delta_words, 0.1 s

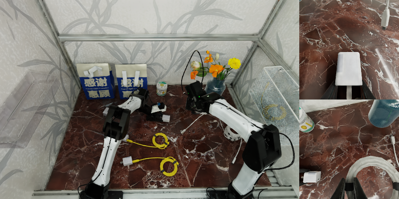R 251 707 541, 13 80 58, 98 -1 -21, 15. L 79 860 555, 82 56 -16, -17 -3 -98, 36. Camera 875, 0 77 63, 100 -1 0

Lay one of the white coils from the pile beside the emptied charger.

R left 40 up 1 away 45 tipaway 3 cw 15 tipright 1 close 15 L right 2 up 7 tipright 1 open 22
